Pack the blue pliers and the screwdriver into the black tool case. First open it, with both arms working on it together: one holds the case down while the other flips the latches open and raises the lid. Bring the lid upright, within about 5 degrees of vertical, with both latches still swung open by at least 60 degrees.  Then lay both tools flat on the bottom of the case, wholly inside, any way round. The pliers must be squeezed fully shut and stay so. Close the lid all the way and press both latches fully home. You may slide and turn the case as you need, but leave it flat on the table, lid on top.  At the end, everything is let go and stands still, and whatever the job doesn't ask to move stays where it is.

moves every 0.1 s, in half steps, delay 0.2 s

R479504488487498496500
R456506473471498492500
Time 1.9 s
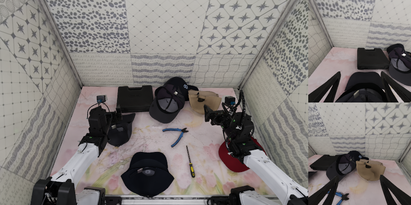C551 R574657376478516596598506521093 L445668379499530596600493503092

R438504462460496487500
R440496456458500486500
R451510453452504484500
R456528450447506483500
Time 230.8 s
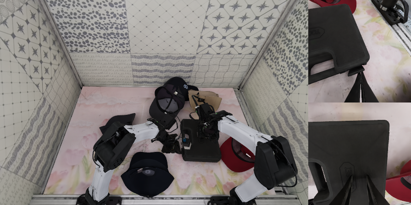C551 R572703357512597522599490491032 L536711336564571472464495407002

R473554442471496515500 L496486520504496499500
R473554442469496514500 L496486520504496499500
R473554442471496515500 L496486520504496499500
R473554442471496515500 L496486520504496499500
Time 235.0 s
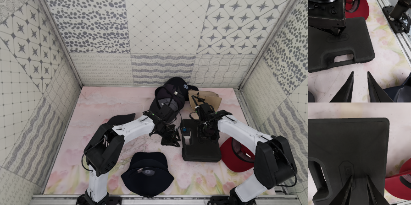C551 R573702356512597519599489491035 L534697344565574486481498402035

R497426497 L456498537498466529500
R499436487501500504514 L455502533499470525514
R498442485499500504514 L458502530500472523514
R497440489501500504507 L460500530500474523508
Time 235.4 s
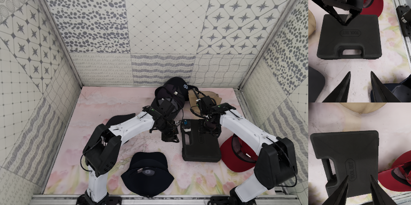C551 R572692358513597521599489491049 L532693349560580495496496400049

R496442493503500505500 L464496531501476519500
R496452491503500505500 L466498530503478518500
R497460489502500507500 L466506526501480519500
R495462490502500507500 L464506523501482519500
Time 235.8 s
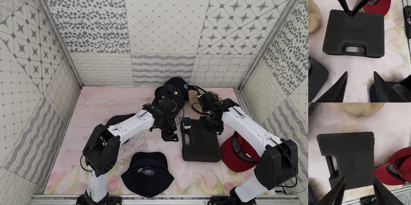C551 R573686357513597520599488491059 L530691351557582499504496400060

R493462494502500507500 L468504524501484517500
R493460496504500507500 L469508522502484515500
R493464496504500507500 L467510522501484517500
R493474494502500507500 L469512520500486515500
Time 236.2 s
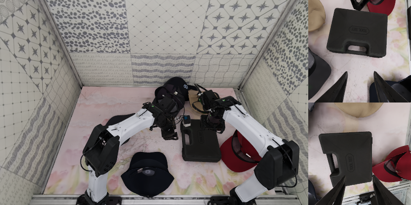C551 R573682357514597520599488491059 L530690353555584502508497400060

R493478494502500507500 L471510521500488515500
R493482496504500507500 L472512519501490513500
R492484498504500507500 L472514517501490513500
R492484498504500507500 L470518516500490515500
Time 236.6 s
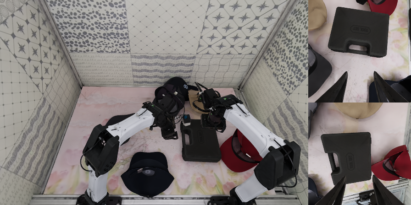C551 R573680357514597519599488491059 L529689353554584503510496401060

R492484498504500507500 L472518517500490515500
R492484498504500507500 L472518517501490513500
R492484500504500507500 L472518517501490513500
R492484500504500507500 L474518518501490513500
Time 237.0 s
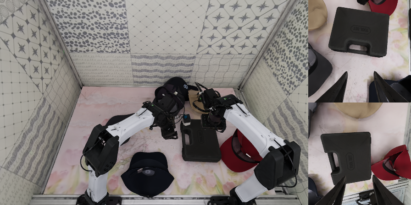C551 R573680356514597519599488491059 L529689353553585503511496401060

R492484500504500507500 L474518518501490513500
R492486498504500507500 L472518517501490513500
R492486498504500507500 L474518518502492513500
R492488498504500507500 L474518518502492513500
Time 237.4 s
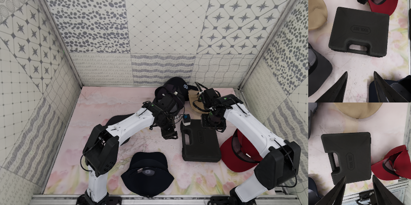C551 R573680357514597520599488491059 L529689353553585503511496401060

R492488498504500507500 L472518517502492513500
R492488498504500507500 L474518518501492513500
R492490498504500507500 L474518518501492513500
R492490498502500507500 L474518518501492513500
R492490498502500507500 L474518518502492513500
R492490498502500507500 L474518518502492513500
R492490498502500507500 L477516514501492511500
R492490500502500507500 L480516511499494510500
R492492498503500505500 L483516510500494508500
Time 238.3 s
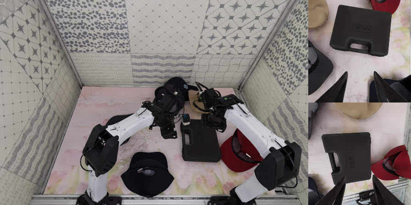C551 R573679356513597520599488491059 L528689354552585504512497401060

R494494498 L483514510500494508500
R496496499 L483514510500494508500
R496498499 L483514510500494508500
R496498499 L483514510500494508500
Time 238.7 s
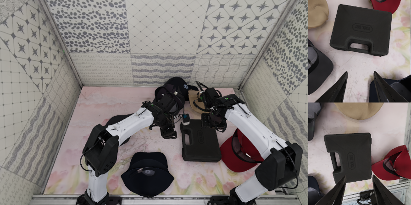C551 R573679356512597520599490491059 L528689354552585504512497401060

R496498499 L483514510500494508500
R496498499 L483514510500494508500
R496498499 L485514508500494508500
R496498499 L490512505500496506500
R496498499 L495510503
L496510499
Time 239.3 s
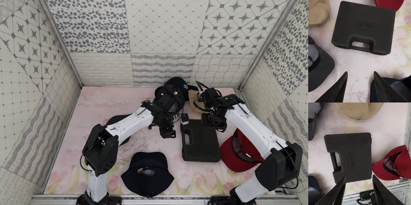C551 R573678356512597521599490491059 L526689355550586505514498401060

L498510499
L498510499
L498510499
L499508498
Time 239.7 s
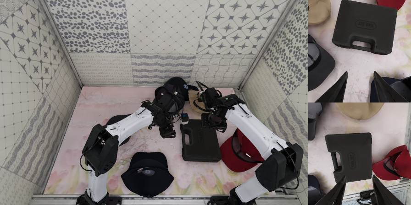C551 R572678356511597521599490491059 L526690356549587506515499401060

done
